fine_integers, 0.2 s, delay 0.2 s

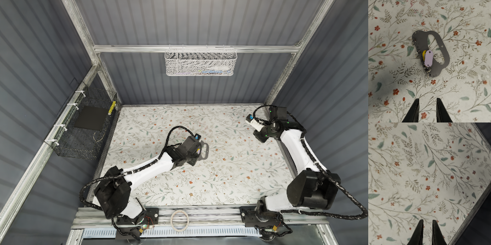R 368 -325 181, 49 10 -86, 64 -71 28, 12. L 272 28 126, 47 -33 -82, -57 -82 0, 23. Camera -104 78 900, 61 -1 -79, -2 -100 0
36813,-32518,18108,27042,11494,7793,1169,27240,2765,12626,26993,-8515,8553,2305

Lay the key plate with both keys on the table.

36820,-32528,18112,27037,11489,7793,1274,27385,2720,12572,26958,-8509,8608,2364
